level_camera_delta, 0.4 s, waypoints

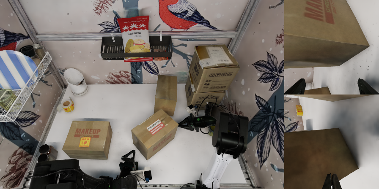R 204 812 462, -84 53 14, 53 85 -4, 0. L -49 830 285, 35 33 88, 13 91 -39, 76. Camera 909, -1 76 65, 100 1 0

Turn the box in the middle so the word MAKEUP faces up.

R484501511491502511500 L513483500516490495501
